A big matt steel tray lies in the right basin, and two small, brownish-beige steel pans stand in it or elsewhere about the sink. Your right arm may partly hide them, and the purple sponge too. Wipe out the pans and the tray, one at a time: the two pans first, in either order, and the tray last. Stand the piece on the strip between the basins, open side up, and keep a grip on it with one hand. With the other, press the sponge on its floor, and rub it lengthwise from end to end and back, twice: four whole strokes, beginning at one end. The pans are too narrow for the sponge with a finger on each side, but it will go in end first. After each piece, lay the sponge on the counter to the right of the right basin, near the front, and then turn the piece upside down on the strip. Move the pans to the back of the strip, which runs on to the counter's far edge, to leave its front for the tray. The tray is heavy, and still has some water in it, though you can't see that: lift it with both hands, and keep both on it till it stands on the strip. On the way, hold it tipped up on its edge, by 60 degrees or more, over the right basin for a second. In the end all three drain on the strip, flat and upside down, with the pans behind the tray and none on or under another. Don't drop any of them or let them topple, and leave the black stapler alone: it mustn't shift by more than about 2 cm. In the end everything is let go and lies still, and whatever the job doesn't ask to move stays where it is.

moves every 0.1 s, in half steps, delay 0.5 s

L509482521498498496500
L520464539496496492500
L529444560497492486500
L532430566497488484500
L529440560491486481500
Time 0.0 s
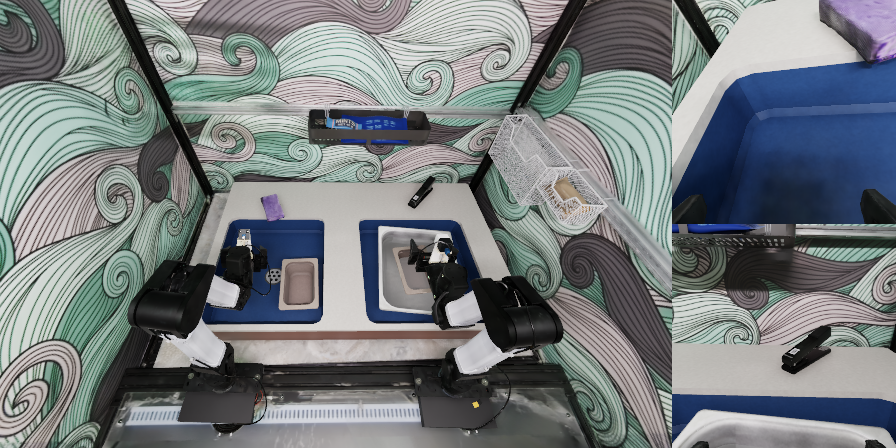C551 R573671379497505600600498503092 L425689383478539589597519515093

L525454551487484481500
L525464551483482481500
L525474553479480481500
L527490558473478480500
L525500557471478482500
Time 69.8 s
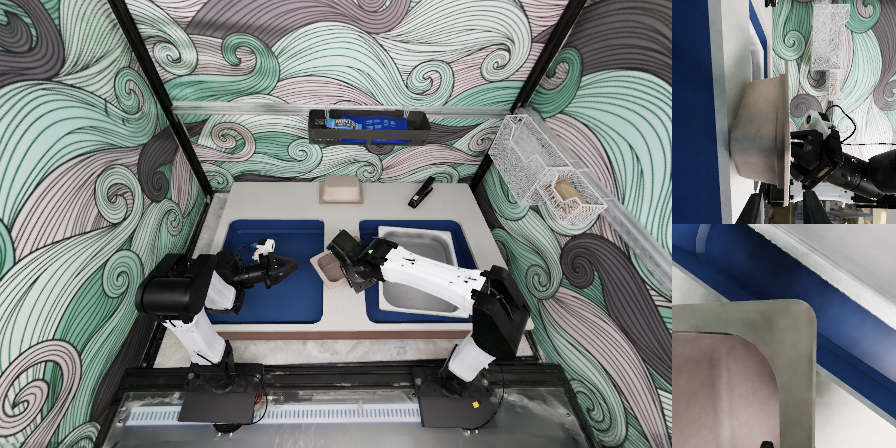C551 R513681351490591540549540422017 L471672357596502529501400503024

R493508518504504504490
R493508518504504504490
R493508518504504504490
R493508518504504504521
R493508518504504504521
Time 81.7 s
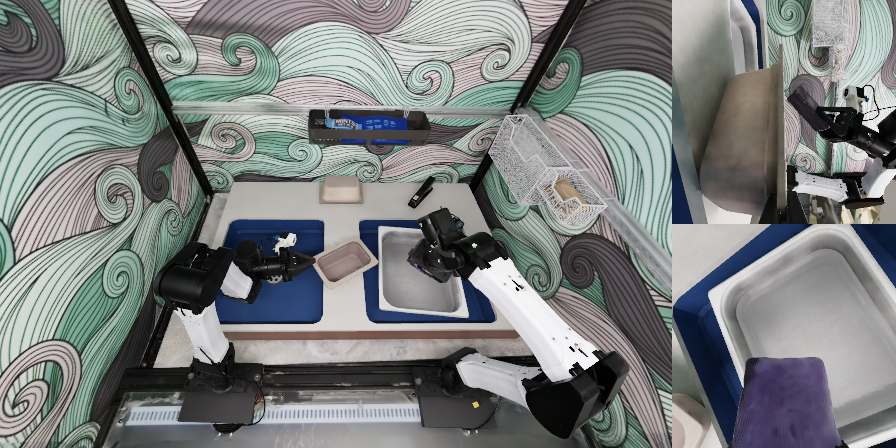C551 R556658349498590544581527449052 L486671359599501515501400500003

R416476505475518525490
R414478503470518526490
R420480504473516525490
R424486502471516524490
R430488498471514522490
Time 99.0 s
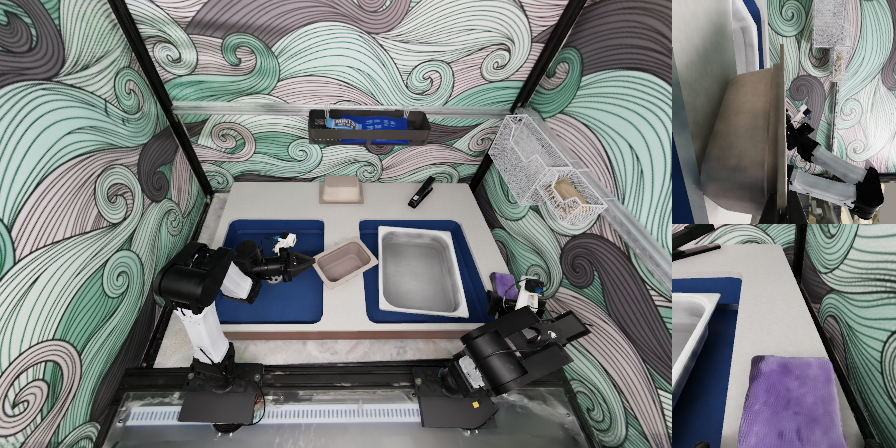C551 R628686341511545589599498489091 L485672359599501516501400501004

R432496526455500521460 L502362532570498502498
R430520528443504525468 L502358536582500501498
R439530523437512522489 L502360534588500501498
R447538517435516522494 L501378518606504504498
R455546514433518520500 L500390508622506507498
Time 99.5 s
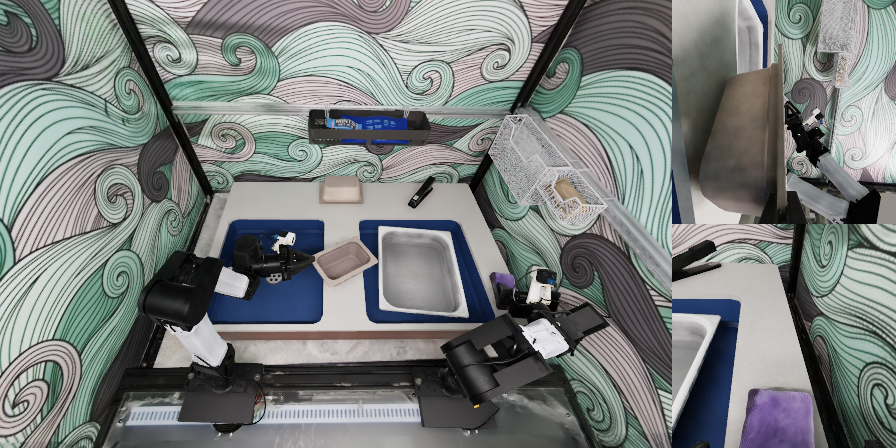C551 R628671342511546588599492491073 L485668360598507517506400508004

R463552512433520520500 L500394500648510510498
R465550512435518516500 L500390500670512514498
R469548514435516514500 L500386500693512517498
R471546516437514514500 L500384500709514520498
R477546519437512514500 L500382500717514520498
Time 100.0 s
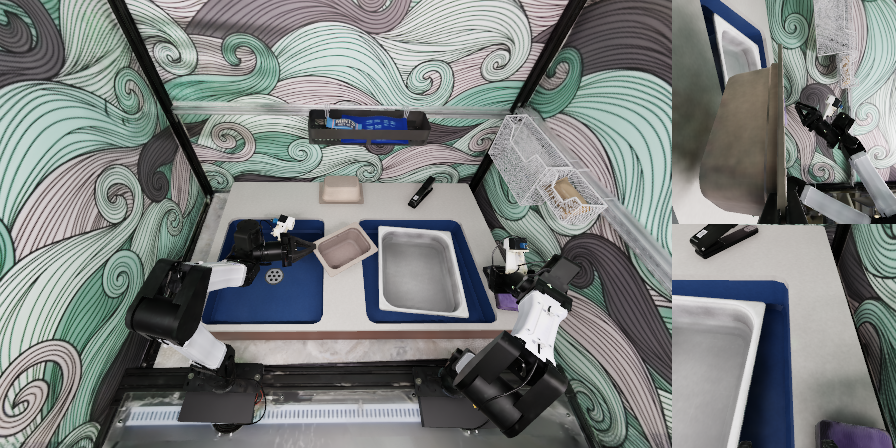C551 R612672353498572569600502501041 L486662365597511520514403481003

R479546521437512514500 L502384500723514523498
R486534503453510509500 L502384500727516523498
R491520483470510502500 L502384500729516523498
R496508466482508499500 L500388502725512523498
R498504470486506497500 L500392504717510522498
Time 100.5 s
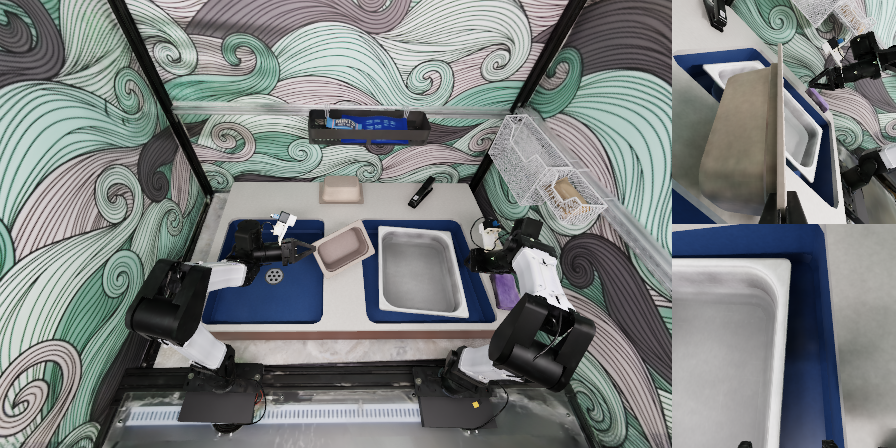C551 R605679362490592539599512498041 L486661364597512520523445420003

R499502478490504497500 L500390502697512517498
R499500482492504498500 L500390500683512514498
R499500486494504498500 L501404522650506508498
R499498490 L501416546624500503498
R498496494 L500428568604494498498
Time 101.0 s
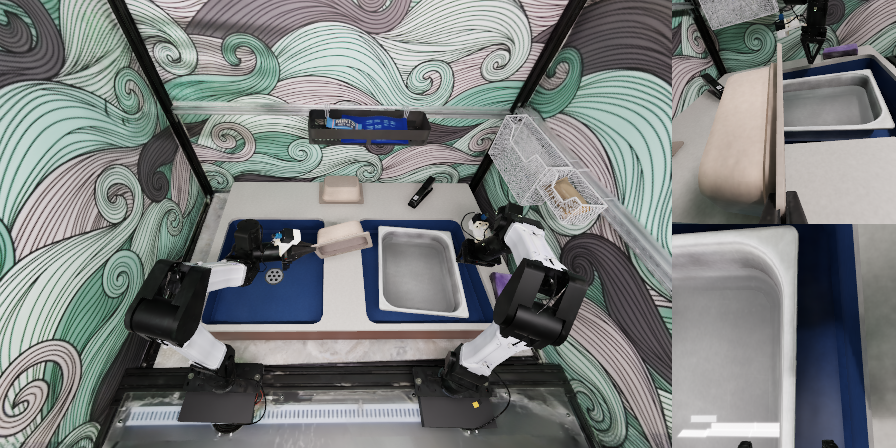C551 R603684364486596523598516493041 L487661361597512520514539409003

R500496496 L499430582594490495498
R500500498 L497422588593490493498
L499410588593490493498
L499404590595492493498
L499402588592492495498
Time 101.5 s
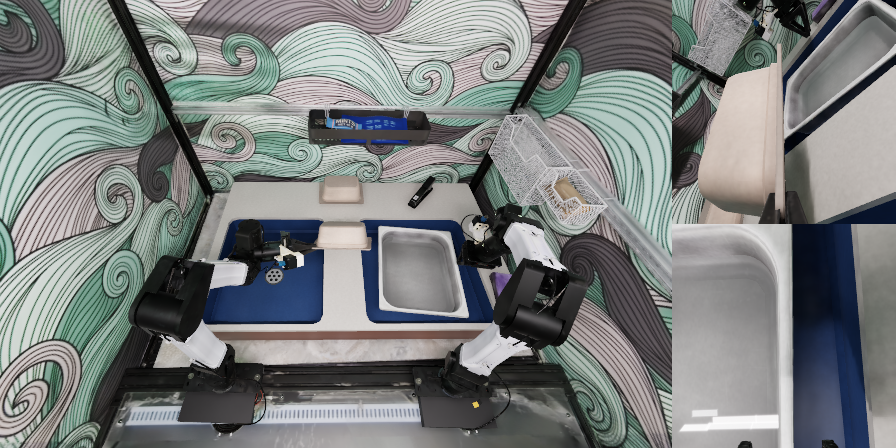C551 R603684362487597520598515490041 L487666365597513522503581442003

L499408588590494497498
L499412586586492499498
L500420580580492498498
L498428574576492498498
L497440562568494498498
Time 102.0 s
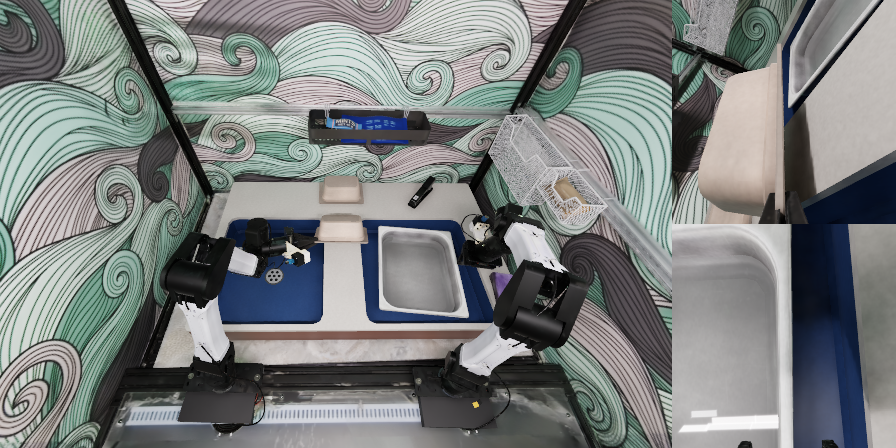C551 R603683362488597520598514490041 L488676379594513531502590457003

L495452554562494497498
L494466540552494495498
L490476532542494494498
L489472525534492494498
L489476521528492496498
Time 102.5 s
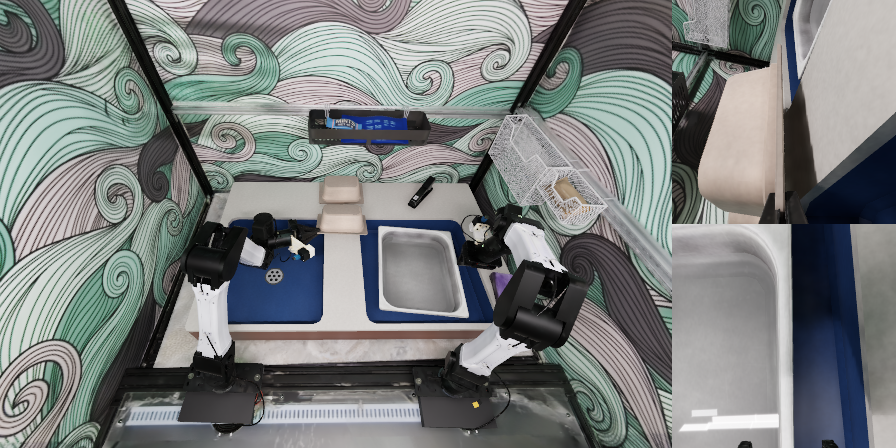C551 R603684361488597520598515490041 L489681392593510536499597477004

L489482521522492495498
L489486521518492495498
L489490521514492495498
L489488519510492497498
L487490519508492496498
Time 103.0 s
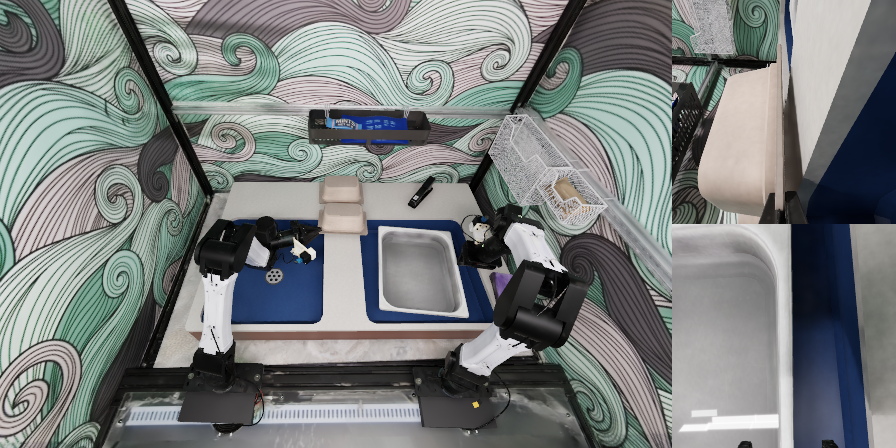C551 R603684362488597520598515490041 L490686394593504536499600492003

L487494519506492496498
L487500519506492496498
L487502519504492496498
L487500519502492498498
L487500519500492498498
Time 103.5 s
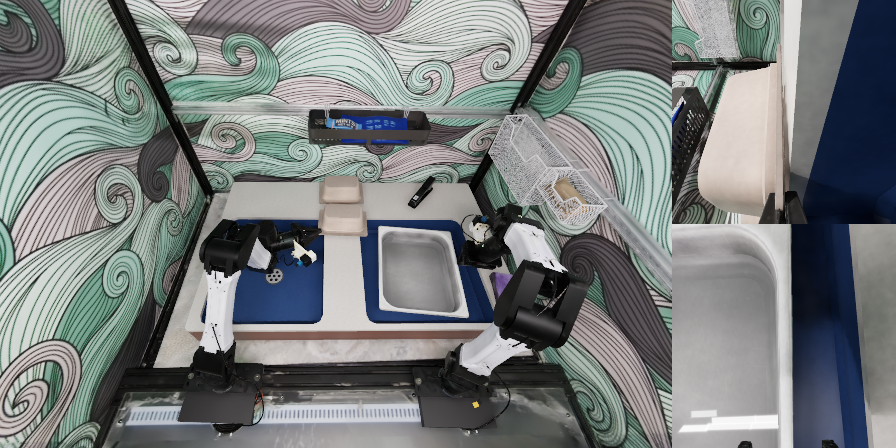C551 R603684362488597520598515490041 L490687394593501536499600498003

L487500517500492498498
L487500517500490498498
L487500517500490498498
L487500517500490498498
L487500517500492500498
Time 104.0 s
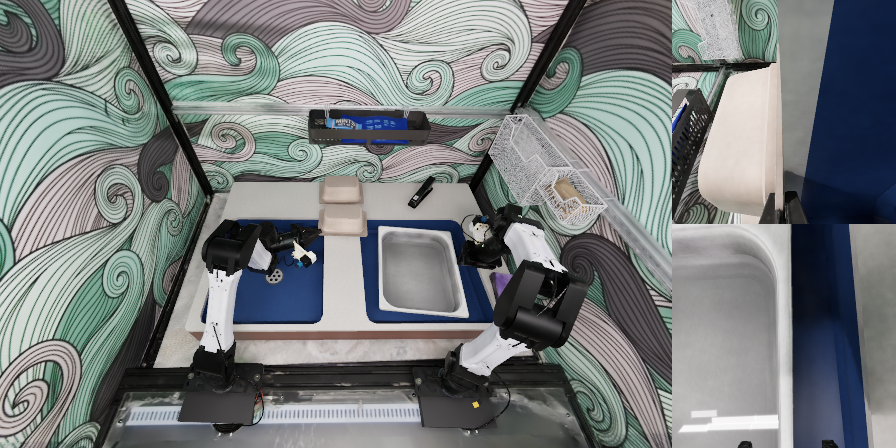C551 R603684362488597520598515490041 L490688394593500536500600500003

L489498517500492500498
L489500515500492500498
L489500513500492500498
L489500511500492500498
L491500510500494500498
L492500508
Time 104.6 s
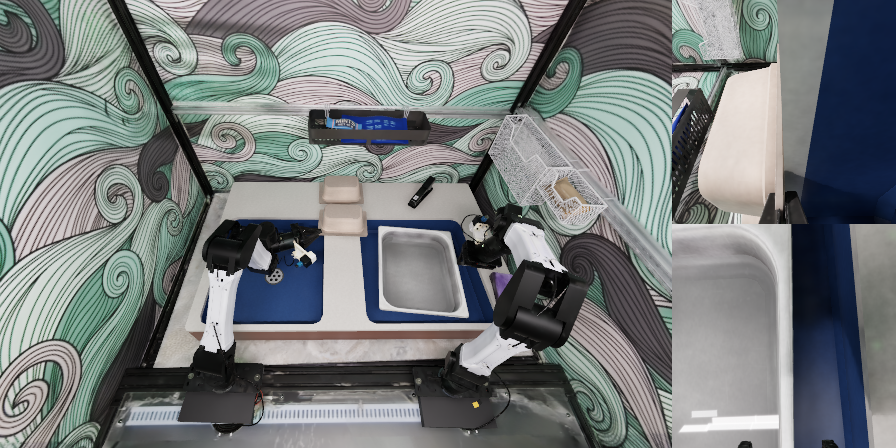C551 R603684362488597520598515490041 L490688395593499536501600500003

L494500504
hold
hold
hold
hold
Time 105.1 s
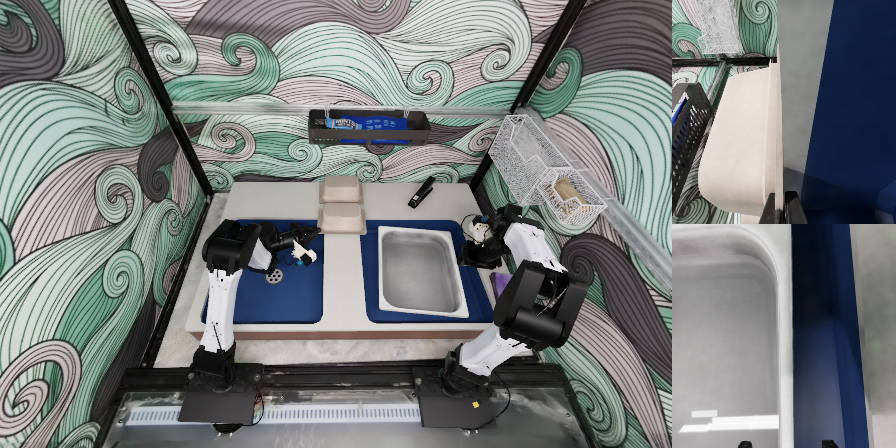C551 R603684362488597520598515490041 L489688396592499538501600500003

L500500498500500500531
L500500498500500500531
L504498494502504500521
L521486479506512500500
L527482475508516498500
L525484475508514498500
L496484470506518498500
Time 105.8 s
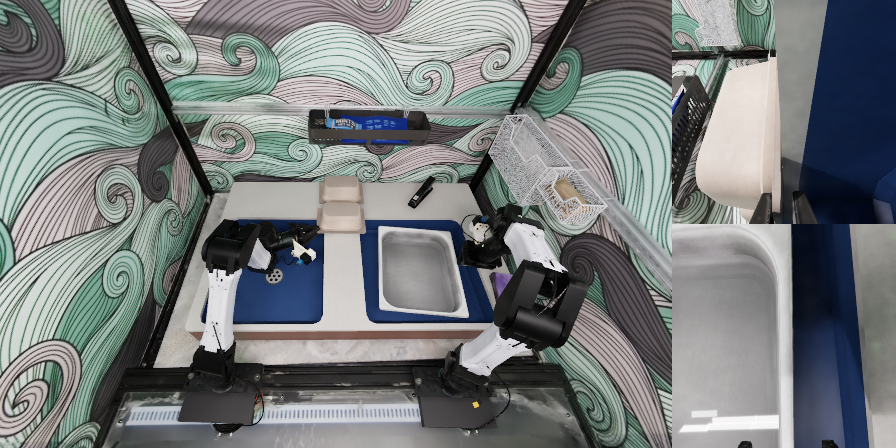C551 R603684362488597520598515490041 L486690400590501545501600497032

L460486466504518498500
L448482463496510496500
L446474463490500493500
L476454463481488489500
L498436464477478485500
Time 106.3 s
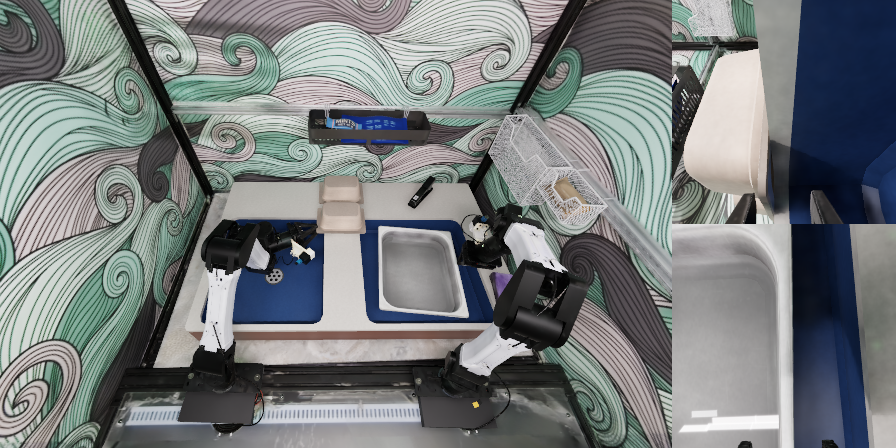C551 R603684362488597520598515490041 L487690398591500541501600498033

L510430472473470482500
L513436481469464480500
L513446489465460480500
L510454493461456480500
L510460495459454482500
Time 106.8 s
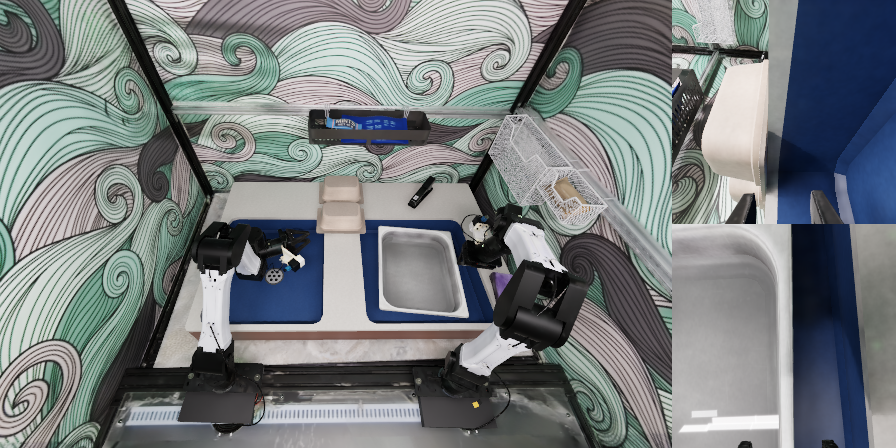C551 R603684362488597520598515490041 L480689389591502541504599487033

L510466497457454482500
L510474501455454481509
L510482501453452483509
L510490501451452483505
L510494499449452485500
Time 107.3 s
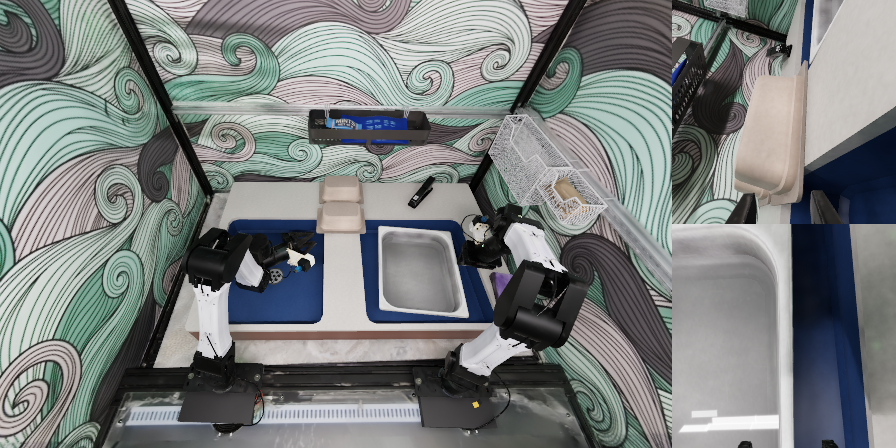C551 R603684362488597520598515490041 L486679382583505556516594469033

L510498501449452485500
L512500505449452485500
L518494509453452485500
L520490509455450485500
L522490507455450485500
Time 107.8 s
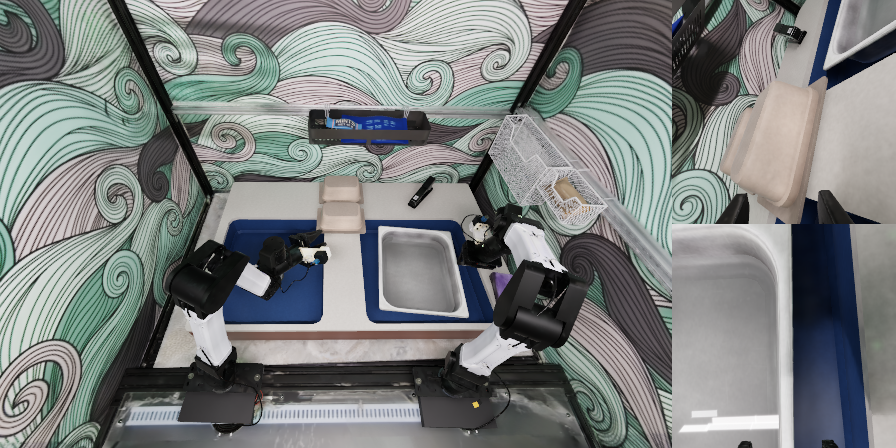C551 R603684362488597520598515490041 L494673379570514570532582452041

L522492505455452485500
L522494505455452485500
L522496503455452485500
L524504501453452487500
L526518497451452489500
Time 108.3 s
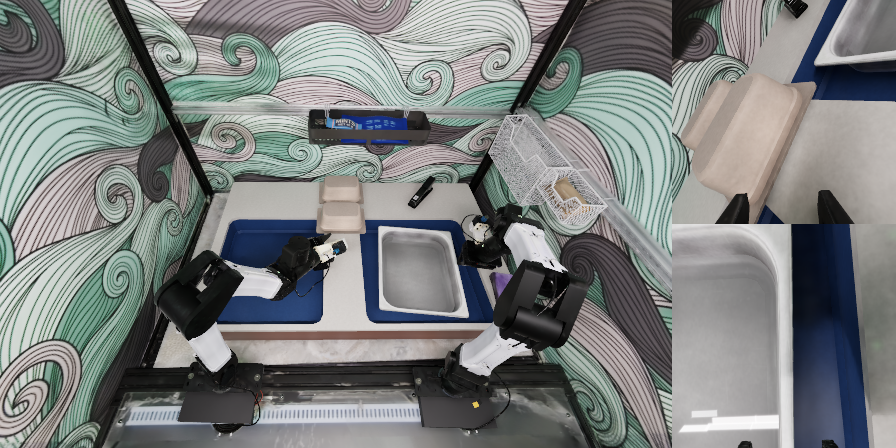C551 R603684362488597520598515490041 L503674378555533577548563439041

L524530495450454491500
L525532491450454493500
L525528489450454493500
L525524489452454491500
L525522485452454491500
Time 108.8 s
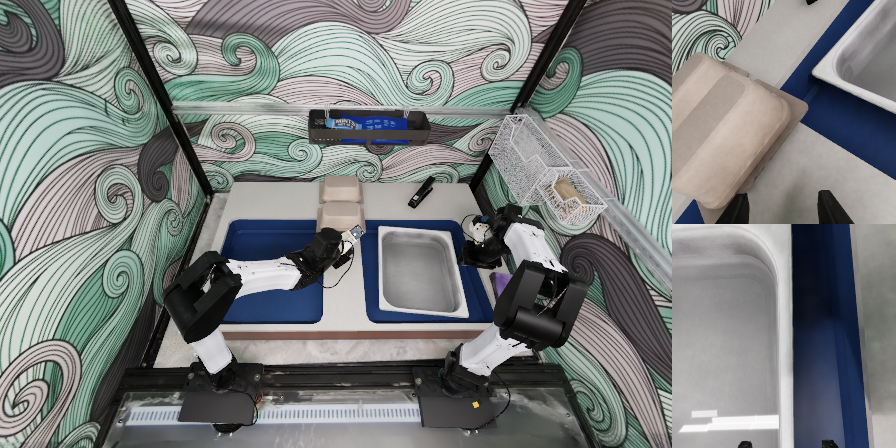C551 R603684362488597520598515490041 L513671378541549577567541438041

L523526481452456493500
L523526479452456493500
L522526473452458493500
L522526469452458493500
L522526465452458493500
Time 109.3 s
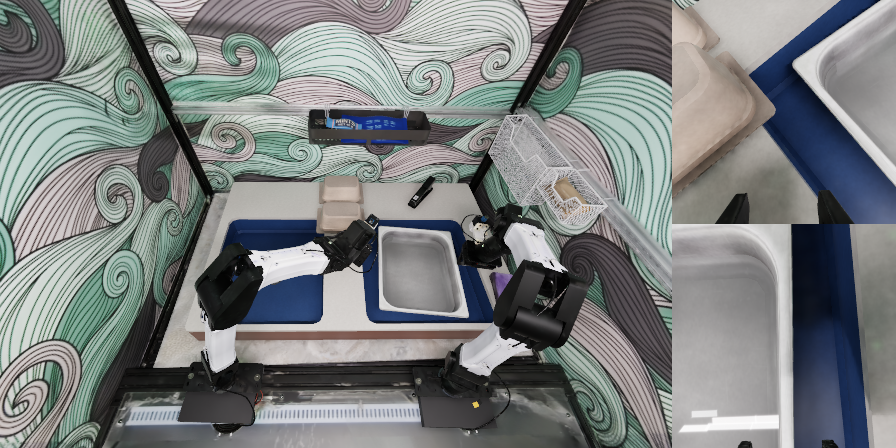C551 R603684362488597520598515490041 L524674378529568567582518446041

L508522470464468496500
L504522468466472498500
L500520470468474498500
L511512477470474496500
L505510478478482499500
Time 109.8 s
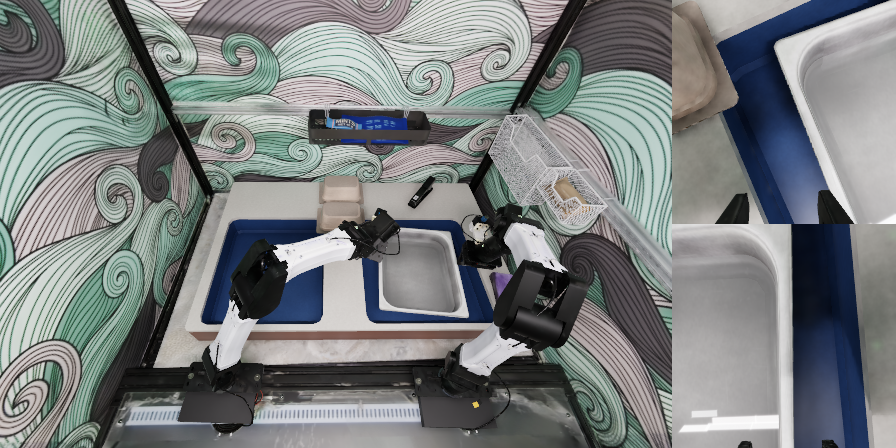C551 R603684362488597520598515490041 L533677376521582553593499464041

L499512478480484501500
L497512478482484501500
L503508482482484499500
L505508482482484499500
L503508482482486499500
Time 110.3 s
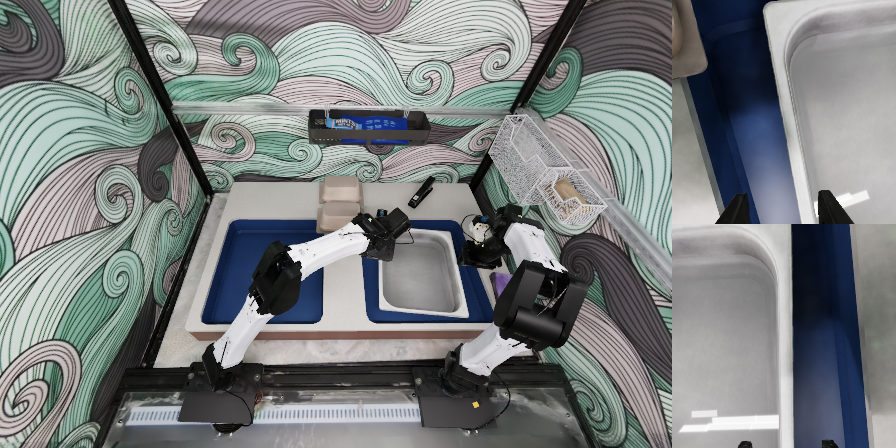C551 R603684362488597520598515490041 L537680373519589541597489478041

L501510482484486501500
L495510486488490503500
L493508490492494504500
L490506491496496506500
L492504496498496504500
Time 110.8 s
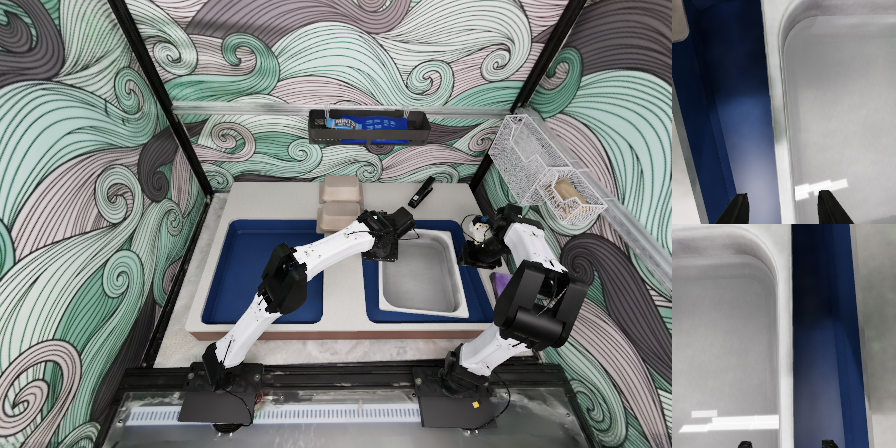C551 R603684362488597520598515490041 L539680371519592533598484487041

L492504498
L492502500
L494502500
L494502500
hold
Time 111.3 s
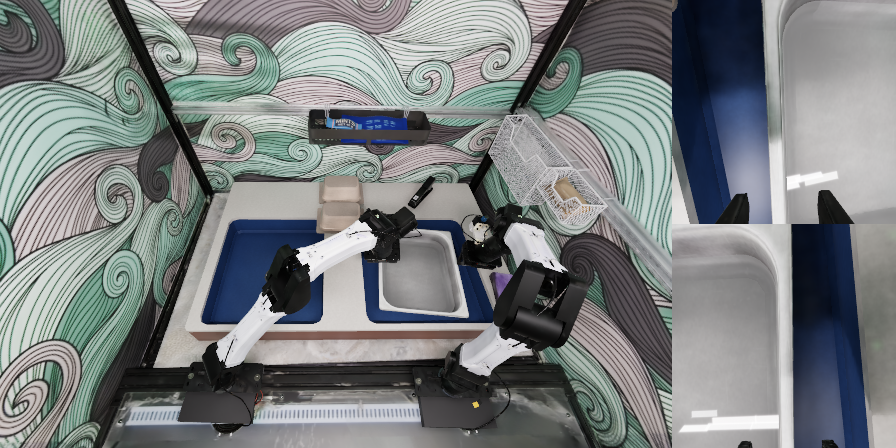C551 R603684362488597520598515490041 L539681369518594529598484491041

hold
hold
R496526508 L503526510
R493552514 L509552519
R491566518 L513568523
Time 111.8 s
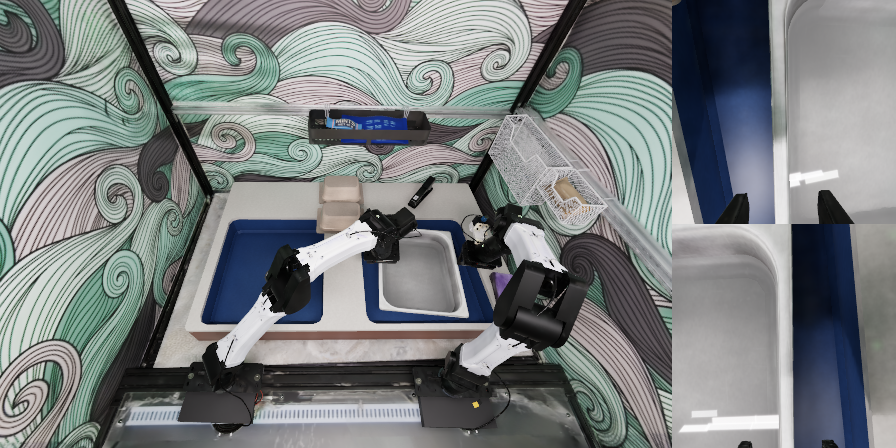C551 R603684362488597520598515490041 L538682369517594528598484492041

R493566526 L511578525
R496556532506500496500 L511572525
R498550534508502496500 L513560527
R498542530506502496500 L511546527
R501534526506504496500 L507540526
R503518522506504496500 L501526522
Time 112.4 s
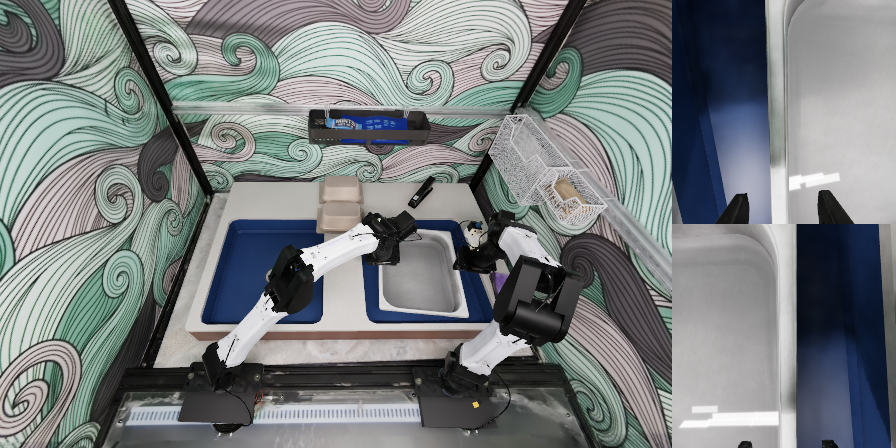C551 R601693361486598517598516491041 L540689370516595528599486492041

R503508516504504496500 L497516518
R501502512 L495510514
R502502508 L495508512
R502502506502504498481 L493508512500502500482
R502502506500504498481 L493508510500502502482
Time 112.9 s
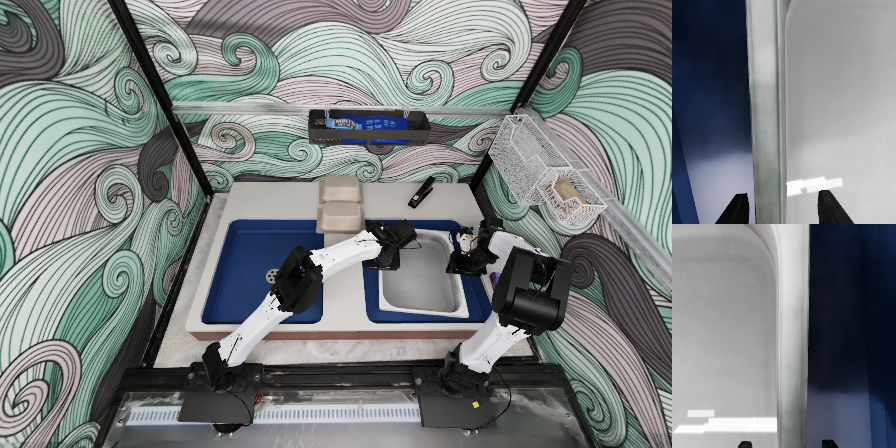C551 R600702364486597518598516492041 L542698372517594529599485493041

R500502504500502498490 L494508504500502502490
L498504500
L500502496
L502498498
R502500500500500500477 L502498498500500500476
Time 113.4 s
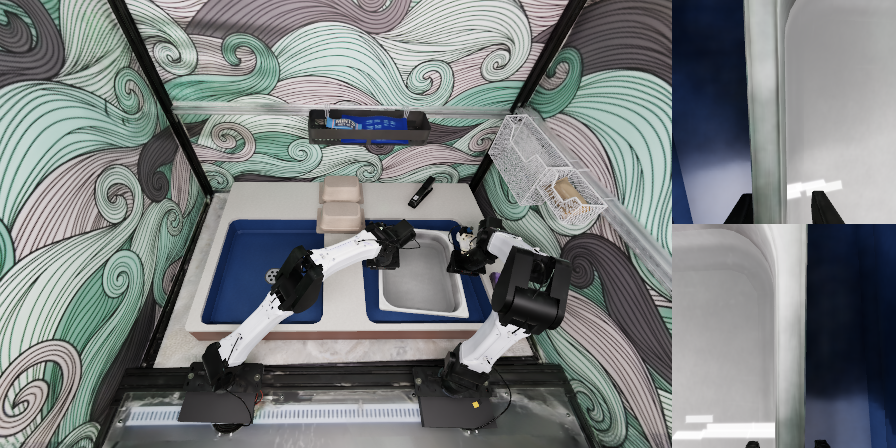C551 R601702366487597520598515491023 L542699374517594529599485492024

R502500500500500500477 L502498498500500500476
R500498500500500502486 L502498498500500500487
R500498500500500500486 L502498498500502500487
R500498500500500500486 L502498498500502500487
R500490502502498500490 L502488496502500500490
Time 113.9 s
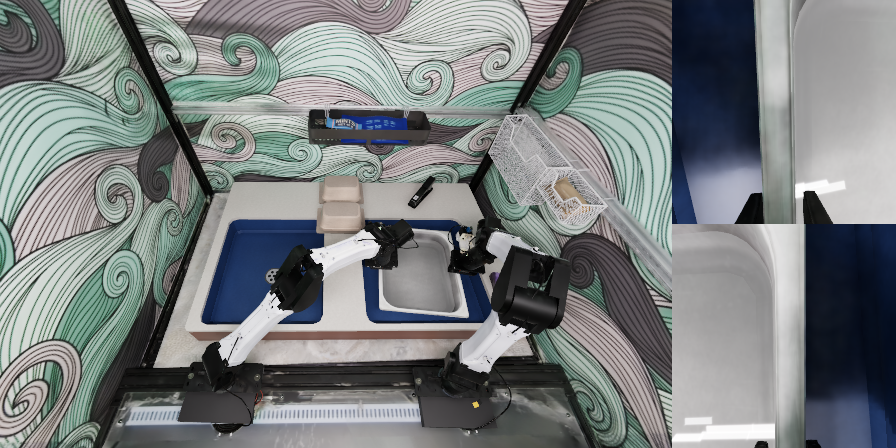C551 R601702366488597520599514490014 L541700374516594529599485492014

R500480504504496500490 L500478496504498500490
R502470508514492499490 L500470492514494499490
R501462512524488499490 L499460490524488499490
R501422512540488498490 L496422492540488498490
R501384514554490495490 L498382496554490499490
R501392516548492493490 L500392504548492499490
R498408528538492494490 L495406516540492500490
R494438532528492496490 L489434519528492502490
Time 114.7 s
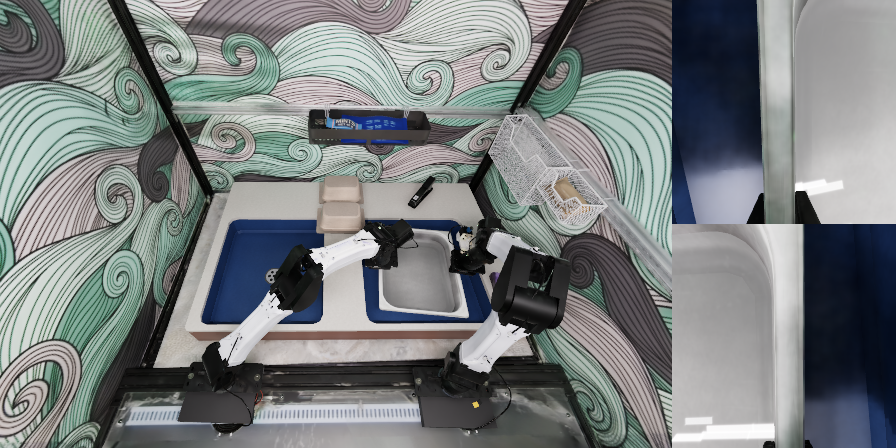C551 R600702366486597521598516491013 L541699374517594530599484493014

R494458528520494497490 L489454513520492503490
R495458524518494497490 L491456512518494503490
R495458524518494497490 L491456512518494503490
R495460522518494497490 L491458512518494503490
R495464520514494497490 L491464510516494501490
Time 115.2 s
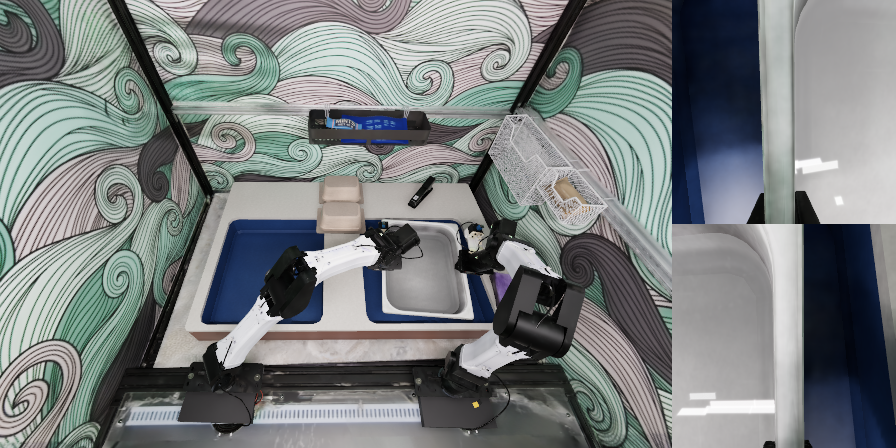C551 R602692365487593536599516495013 L542690371518588544598484492014

R499472516510496495490 L494474508512496501490
R501480512508496494490 L498484508508496500490
R503482512506498494490 L500488508506498500490
R503482510506498494490 L500488508506498500490
R503484510506498494490 L500488506506498500490
